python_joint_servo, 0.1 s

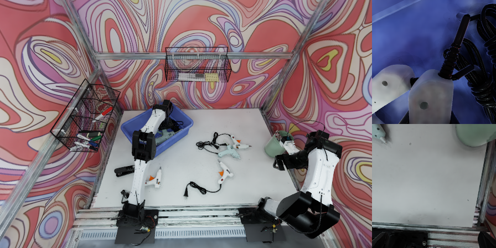R joints -37 70 72 -84 -8 -42, 181 -412 196, 20 2 -98, 8 -100 0, 93. L joints -14 142 131 -68 -10 -28, 517 209 59, 22 13 -97, 29 -96 -6, 33. Camera -120 65 886, 63 -1 -77, -2 -100 0
right.servo_j([-0.649, 1.230, 1.264, -1.459, -0.138, -0.727])
right.gripper.move(0.093)
left.servo_j([-0.240, 2.472, 2.292, -1.186, -0.168, -0.494])
left.gripper.move(0.033)

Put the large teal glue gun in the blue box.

left.servo_j([-0.243, 2.463, 2.242, -1.132, -0.193, -0.483])
left.gripper.move(0.000)
